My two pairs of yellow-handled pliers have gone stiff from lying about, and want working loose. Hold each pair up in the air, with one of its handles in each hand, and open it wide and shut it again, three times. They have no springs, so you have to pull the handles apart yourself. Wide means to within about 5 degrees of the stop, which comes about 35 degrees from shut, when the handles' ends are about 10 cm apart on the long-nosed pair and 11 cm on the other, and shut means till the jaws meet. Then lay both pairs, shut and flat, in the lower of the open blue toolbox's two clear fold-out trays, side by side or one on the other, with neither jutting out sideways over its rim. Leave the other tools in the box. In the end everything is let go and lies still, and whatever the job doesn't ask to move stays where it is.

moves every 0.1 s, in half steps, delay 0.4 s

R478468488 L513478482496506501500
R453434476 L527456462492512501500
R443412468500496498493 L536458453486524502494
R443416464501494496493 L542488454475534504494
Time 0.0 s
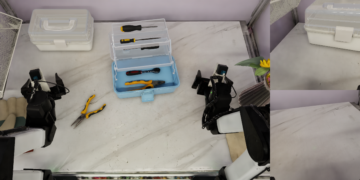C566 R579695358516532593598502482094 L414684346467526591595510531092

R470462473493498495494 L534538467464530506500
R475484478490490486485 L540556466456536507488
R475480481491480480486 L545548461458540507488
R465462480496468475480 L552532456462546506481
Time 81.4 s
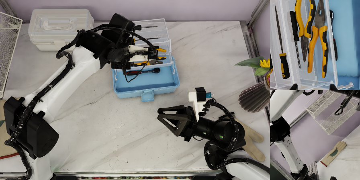C566 R519652301405483525508566575030 L498665359531585544495547412031

L500508500
L502508500
L502510500
L502508500
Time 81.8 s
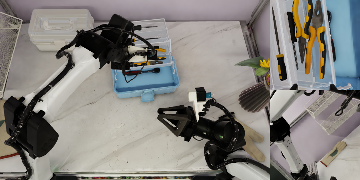C566 R519652301405483525508566575030 L497666359532585542495546411031

L500506500
hold
hold
hold
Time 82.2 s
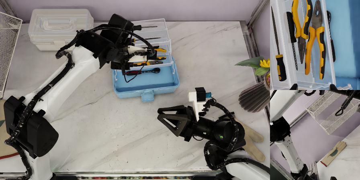C566 R519652301405483525508566575030 L498667359532585541494545411031

hold
hold
hold
hold
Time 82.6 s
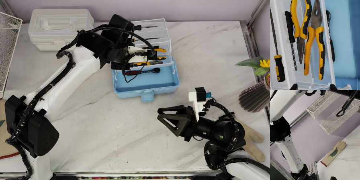C566 R519652301405483525508566575030 L498667359532585541494545411031

hold
hold
hold
hold
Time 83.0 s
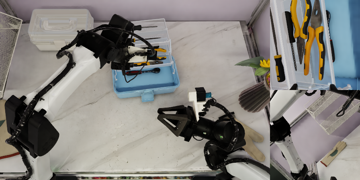C566 R519652301405483525508566575030 L498667359532585541494545411031

hold
hold
hold
hold
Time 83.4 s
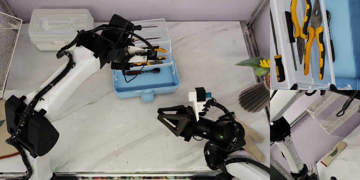C566 R519652301405483525508566575030 L498667359532585541494545411031

done
